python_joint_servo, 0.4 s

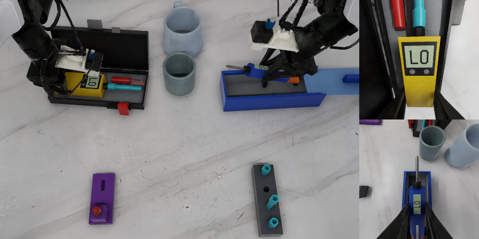R joints 3 135 122 -76 -37 -90, 455 -179 95, -3 60 -80, 100 6 1, 28. L joints -3 139 121 -71 7 92, 472 266 31, 0 -12 -99, -100 8 -1, 44. Camera 10 -4 703, 47 1 -88, 0 -100 -1
right.servo_j([0.055, 2.360, 2.125, -1.325, -0.644, -1.573])
right.gripper.move(0.028)
left.servo_j([-0.045, 2.421, 2.109, -1.245, 0.117, 1.614])
left.gripper.move(0.044)

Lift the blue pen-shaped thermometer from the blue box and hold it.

right.gripper.move(0.023)
left.servo_j([-0.046, 2.422, 2.088, -1.216, 0.121, 1.612])
left.gripper.move(0.038)
